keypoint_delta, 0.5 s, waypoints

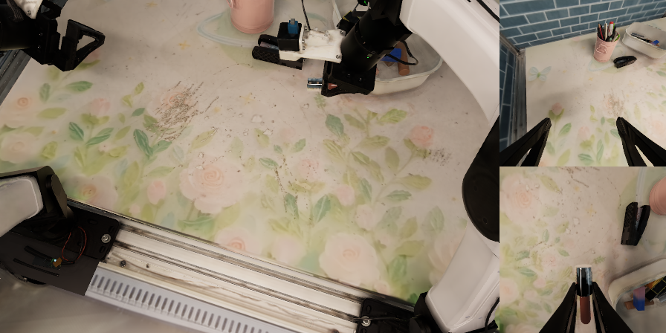R 127 566 396, -27 96 10, 20 -4 98, 22. L -273 507 464, 48 63 61, 80 -1 -61, 92. Camera 694, 0 91 40, 100 0 0

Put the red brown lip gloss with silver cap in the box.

R622529600473487515449484473 L500500500497500502504500497
